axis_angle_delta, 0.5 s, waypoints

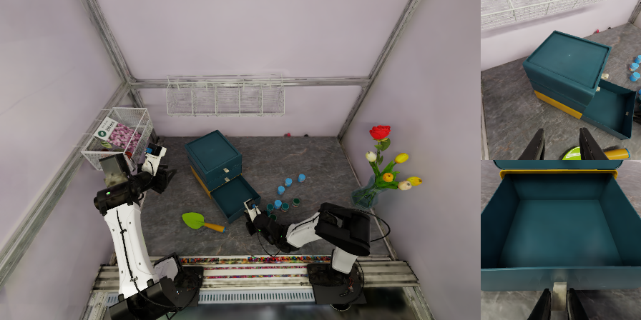R 240 23 46, 73 49 -48, 56 -83 0, 14. L 281 306 331, 75 -42 -51, -48 -88 1, 34. Camera -126 70 891, 62 -2 -78, -2 -100 1

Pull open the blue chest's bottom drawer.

right position: -0.1 -0.3 0.1; rotation: -0.98 -0.20 0.09 0.7; gripper: 0.9
left position: 0.0 0.0 0.0; rotation: -0.69 0.47 -0.55 0.1; gripper: 3.4
